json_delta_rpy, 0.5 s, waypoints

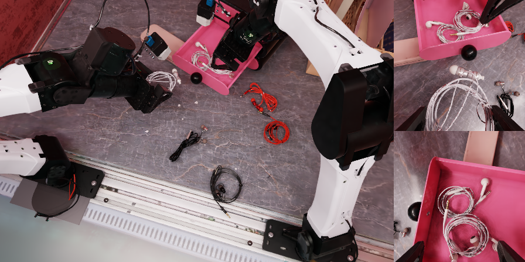R 366 -2 139, 6 48 -88, 98 -17 -2, 78. L 236 120 141, 57 -41 -71, -58 -82 1, 70. Camera -89 -65 704, 39 11 -92, 27 -96 0

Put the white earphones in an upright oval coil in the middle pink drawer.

{"right": {"position": {"x": -11.8, "y": -51.6, "z": 14.5}, "rotation": {"roll": 2.6, "pitch": -0.6, "yaw": -4.9}, "grip": 0.94}, "left": {"position": {"x": 69.1, "y": -29.2, "z": 48.2}, "rotation": {"roll": 0.7, "pitch": -0.6, "yaw": 19.8}, "grip": 0.57}}
